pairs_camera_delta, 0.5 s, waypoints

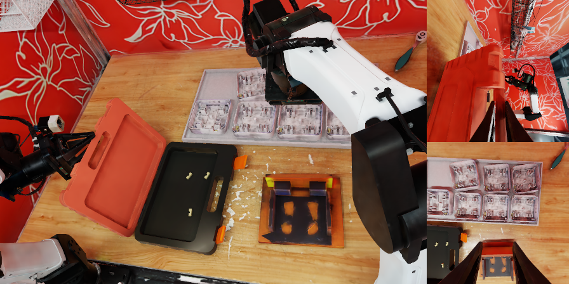R 168 -89 670, 31 18 93, 95 1 -32, 49. L -263 -5 725, 86 -46 20, -10 -56 -82, 17. Camera 705, -26 -56 -79

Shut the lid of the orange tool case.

R: position x=+0 y=+0 z=+0 grip=+1 | L: position x=+28 y=-8 z=-16 rotation rx=+0.5 ry=+5.3 rz=+6.9 grip=-1
